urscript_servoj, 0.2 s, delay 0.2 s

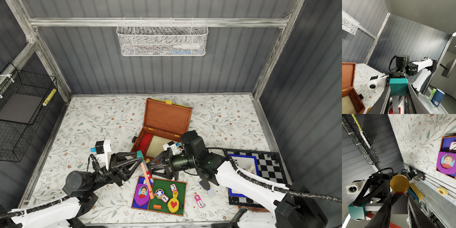R joints 41 72 42 3 -46 90, 179 20 212, -3 95 -32, -36 -31 -88, 33. L joints -38 61 10 76 30 -41, 180 56 291, 31 -88 36, -89 -13 44, 31. Camera -122 -49 882, 63 -1 -77, -2 -100 0
servoj([0.7146, 1.2637, 0.7327, 0.0461, -0.8104, 1.5785]) # right
rq_move(166) # right
servoj([-0.6622, 1.0718, 0.1818, 1.3282, 0.5293, -0.7172]) # left
rq_move(171) # left

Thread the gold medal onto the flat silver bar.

servoj([0.7135, 1.2823, 0.7997, 0.0242, -0.8136, 1.5912]) # right
rq_move(255) # right
servoj([-0.6628, 1.0719, 0.1818, 1.3266, 0.5323, -0.7157]) # left
rq_move(255) # left
